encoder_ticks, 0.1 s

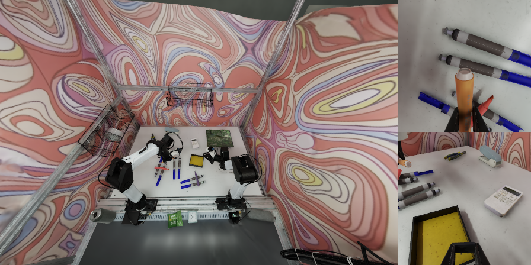R joints 7 100 30 39 -51 -23, 342 -134 86, 45 83 -32, 87 -48 -3, 24. L joints -27 95 71 -56 1 42, 295 150 104, 13 -8 -99, -93 -37 -9, 14. Camera -135 -55 921, 66 -3 -75, -2 -100 3
2124,3180,2385,2496,1466,1783,24,1746,3134,2856,1407,2054,2523,14

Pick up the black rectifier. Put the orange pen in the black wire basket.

2124,3179,2370,2513,1469,1785,0,1782,2938,2793,1421,1946,2315,0
